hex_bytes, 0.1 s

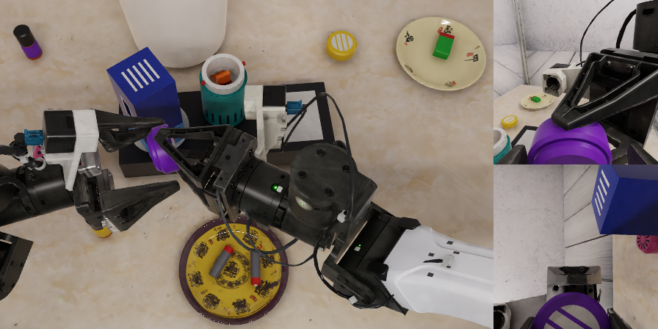R -69 511 250, -88 8 47, 10 100 2, 51. L -86 516 244, 96 -9 26, 26 -1 -96, 71. Camera 745, 2 91 42, 100 -2 0

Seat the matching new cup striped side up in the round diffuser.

800800800800800800E657F28017B680F7FC7F63CA
